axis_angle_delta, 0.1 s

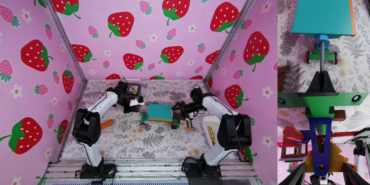R 307 -168 143, 4 78 -63, -100 9 4, 67. L 332 75 144, -5 -65 -76, -100 6 1, 7. Camera -122 61 885, 64 0 -77, -1 -100 -1

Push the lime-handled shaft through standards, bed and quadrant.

right position: 0.1 0.5 0.2; rotation: 0.76 -0.54 0.37 1.6; gripper: 2.7
left position: -0.3 -2.7 0.0; rotation: -0.79 -0.18 -0.58 2.5; gripper: 0.4
